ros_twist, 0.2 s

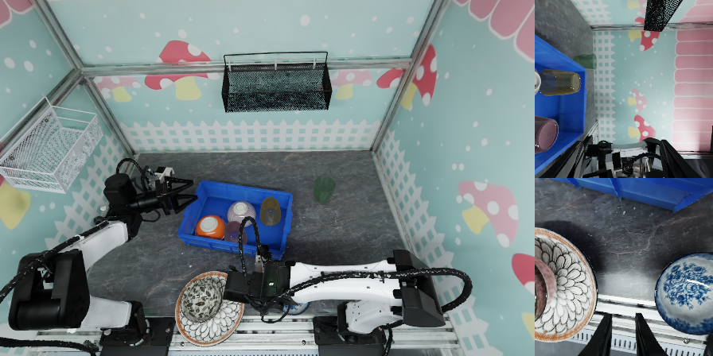R 79 -54 127, 28 14 -95, 9 -99 -12, 22. L 333 157 255, 34 -94 -5, -2 -6 100, 68. Camera -129 -76 880, 63 0 -77, -1 -100 -1

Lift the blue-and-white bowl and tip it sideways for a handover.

right_twist: {linear: {x: 0.006, y: -0.032, z: -0.023}, angular: {x: -0.16, y: 0.00, z: -0.06}}
right_gripper: {position: 0.022}
left_twist: {linear: {x: 0.000, y: 0.000, z: 0.000}, angular: {x: 0.00, y: 0.00, z: 0.00}}
left_gripper: {position: 0.068}
